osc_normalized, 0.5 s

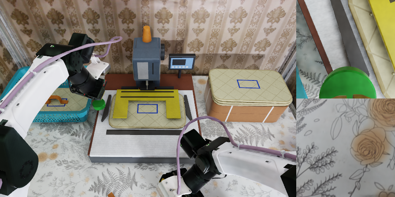R 195 -52 32, -34 57 -75, 87 50 -1, 70. L 490 190 169, 34 -12 -93, -35 -94 0, 0. Camera 8 -4 704, 66 3 -75, 2 -100 -2

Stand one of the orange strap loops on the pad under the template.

[0.006, 0.010, 0.001, 0.003, -0.009, -0.001, 0.14, 0.000, 0.000, 0.000, 0.000, 0.000, 0.000, 0.99]
